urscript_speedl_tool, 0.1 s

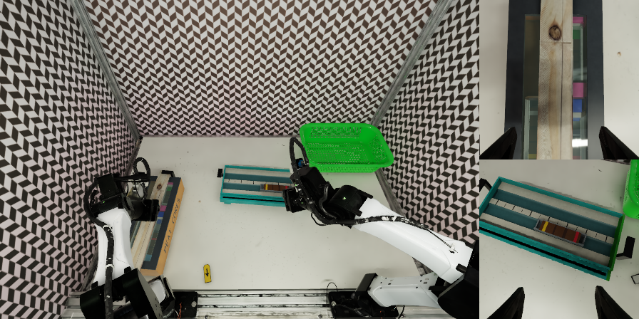R 179 668 409, -17 74 65, 96 -1 27, 62. L -309 733 388, 4 86 50, 100 -1 -6, 74. Camera 883, 0 77 63, 100 -1 0

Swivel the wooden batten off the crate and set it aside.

speedl(in_tool([0.000, 0.000, 0.000, 0.00, 0.00, 0.00]), a=5) # right
rq_move(86) # right
speedl(in_tool([-0.018, -0.001, 0.025, 0.02, -0.05, 0.00]), a=5) # left
rq_move(52) # left
